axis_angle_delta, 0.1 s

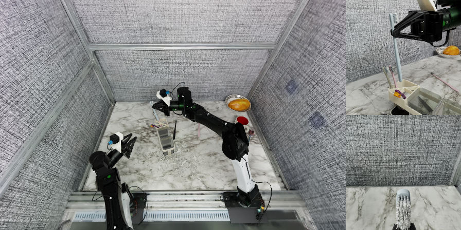R 412 164 292, 9 99 -13, 99 -8 6, 6. L 239 266 248, 82 -57 4, -57 -82 -2, 29. Camera -127 57 853, 65 0 -76, -1 -100 -1

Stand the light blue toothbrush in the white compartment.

right position: -0.3 -0.7 -1.2; rotation: 0.59 -0.81 0.00 1.6; gripper: 0.0
left position: 0.0 0.0 0.0; rotation: -0.50 0.83 0.25 0.1; gripper: 3.0
